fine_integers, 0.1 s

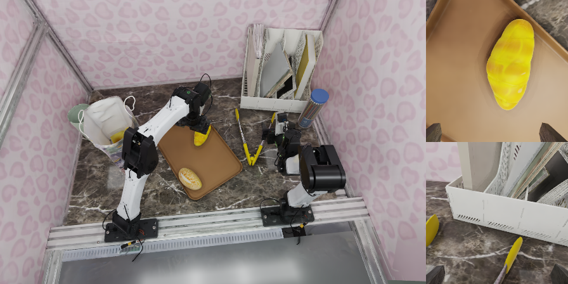R 372 -315 105, 97 4 -24, 5 -100 5, 93. L 377 34 109, 13 1 -99, -40 -91 -6, 89. Camera -176 -10 979, 48 -3 -88, -9 -100 -2
37224,-31524,10481,24657,1106,19363,9260,37702,3365,10869,-30300,6466,-1983,8940

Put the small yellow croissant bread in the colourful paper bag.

37232,-31520,10501,24655,1097,19375,9260,38795,1234,8939,-30561,8147,-1914,9000
